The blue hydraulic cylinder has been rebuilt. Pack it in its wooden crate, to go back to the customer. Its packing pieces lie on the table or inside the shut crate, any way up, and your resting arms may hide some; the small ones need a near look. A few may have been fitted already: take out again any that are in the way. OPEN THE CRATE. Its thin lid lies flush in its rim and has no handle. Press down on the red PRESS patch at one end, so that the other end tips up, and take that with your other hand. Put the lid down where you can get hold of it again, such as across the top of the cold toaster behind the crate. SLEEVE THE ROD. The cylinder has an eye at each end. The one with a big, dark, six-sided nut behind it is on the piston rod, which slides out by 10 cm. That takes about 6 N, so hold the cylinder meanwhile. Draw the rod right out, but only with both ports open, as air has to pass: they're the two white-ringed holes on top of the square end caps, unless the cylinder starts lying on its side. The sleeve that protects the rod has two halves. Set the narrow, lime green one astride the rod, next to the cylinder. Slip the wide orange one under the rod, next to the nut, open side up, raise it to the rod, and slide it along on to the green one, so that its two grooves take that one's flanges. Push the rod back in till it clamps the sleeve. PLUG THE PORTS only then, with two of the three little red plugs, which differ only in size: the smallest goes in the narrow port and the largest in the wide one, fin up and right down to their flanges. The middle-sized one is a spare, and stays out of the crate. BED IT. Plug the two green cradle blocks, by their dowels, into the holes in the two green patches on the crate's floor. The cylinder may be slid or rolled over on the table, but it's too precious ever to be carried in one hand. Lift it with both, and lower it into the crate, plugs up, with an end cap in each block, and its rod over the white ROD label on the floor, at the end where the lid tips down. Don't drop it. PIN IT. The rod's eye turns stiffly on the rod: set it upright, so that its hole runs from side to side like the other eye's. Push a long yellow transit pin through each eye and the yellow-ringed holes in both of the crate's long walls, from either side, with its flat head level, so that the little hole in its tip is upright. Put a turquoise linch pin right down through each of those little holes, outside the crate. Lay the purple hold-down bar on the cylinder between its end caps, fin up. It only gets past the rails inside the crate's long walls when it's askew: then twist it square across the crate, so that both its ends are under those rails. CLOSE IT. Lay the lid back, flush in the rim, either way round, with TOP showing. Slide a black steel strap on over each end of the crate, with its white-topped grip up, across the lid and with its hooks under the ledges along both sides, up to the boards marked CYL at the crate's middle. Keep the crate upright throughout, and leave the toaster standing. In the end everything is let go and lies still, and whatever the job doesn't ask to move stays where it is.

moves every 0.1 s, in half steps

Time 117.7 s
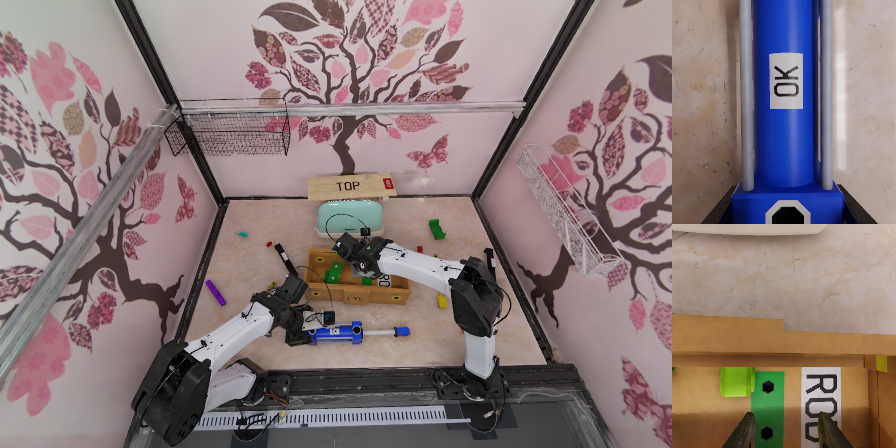C550 R528696367517585550598482497039 L483711316541591501503500400054

R429502511499506541500
R429500511499504541500
R429500511499504541500
R429500511499504541500
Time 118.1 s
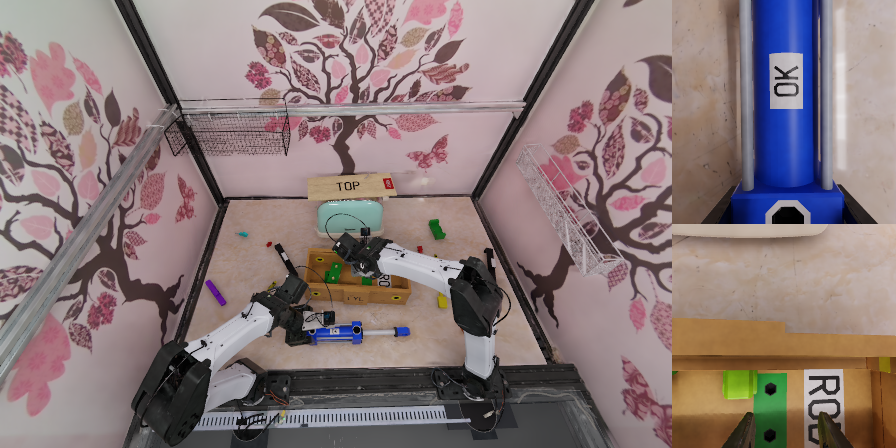C550 R527696367516585551599484496039 L483711316541591501503500400054

R433500509499504538500 L503500503
R438498505497502534500
R448494503497498529500
R460494501498498522500 L503500503
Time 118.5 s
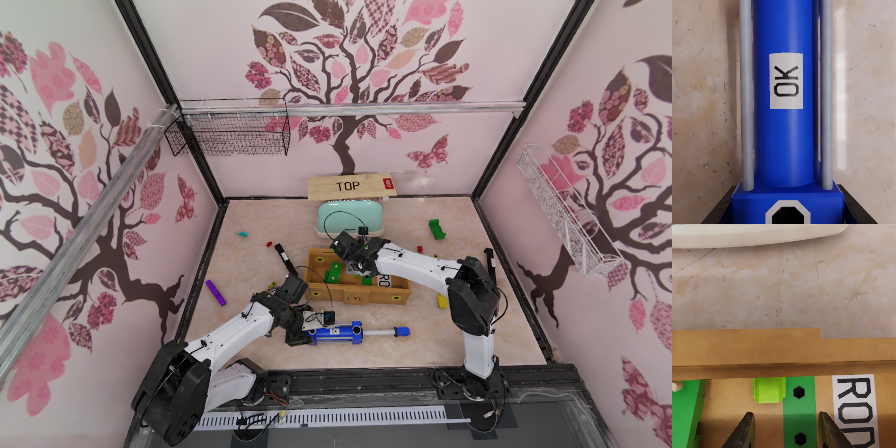C550 R521696368507586551600495493039 L483711316541591501503500400054

R476498498497496513500
R487500497496498507500
R496500499
hold
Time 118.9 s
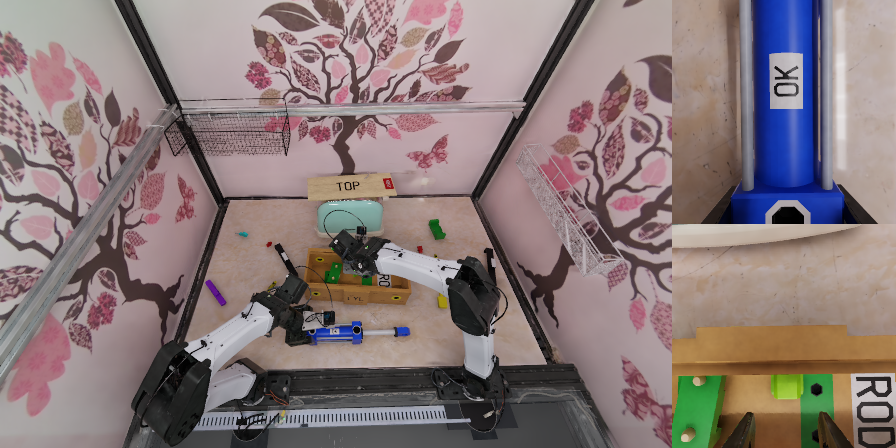C550 R519696368502587550600501494039 L483711316541591501503500400054

hold
R504498501 L502500504
R504498501
R504498501
R506500500
R506500500
R504500498
R504500498
R502526507501500498513
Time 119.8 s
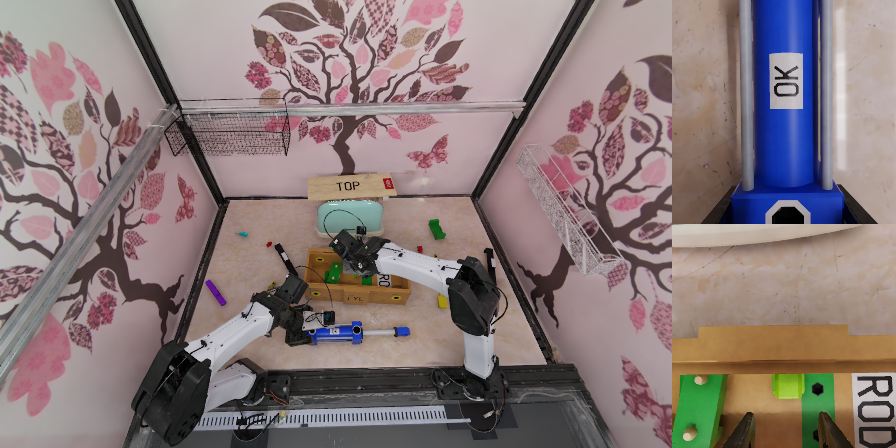C550 R518696368502587550600501494042 L483711316541591501503500400054

R503550515501498498513
R501550514503498497507
R505564512
R507560516
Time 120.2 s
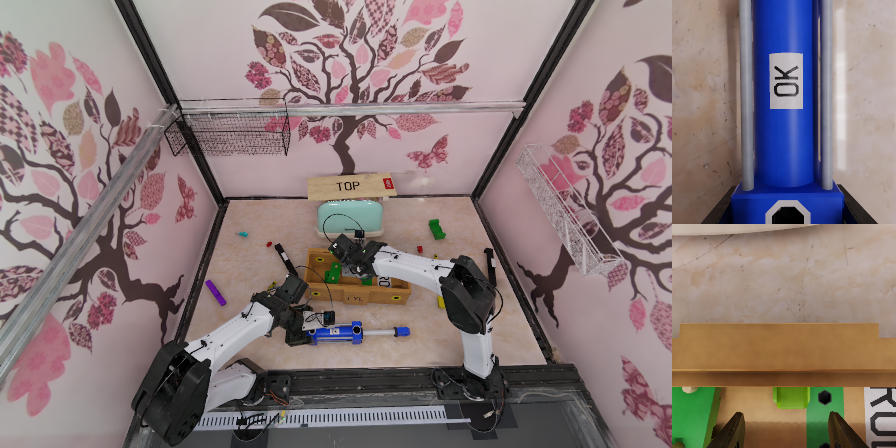C550 R518702369502587550600500496052 L483711316541591501503500400054

R507548516
R507542516
R508538515
R508534512 L503500503
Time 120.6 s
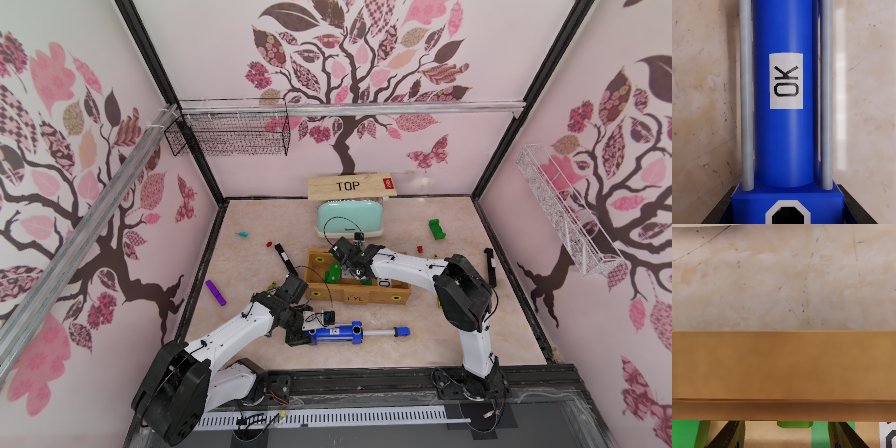C550 R518707370501586550600501496052 L483711316541591501503499400054

R509536511
R509534511
R511534509
R512534507
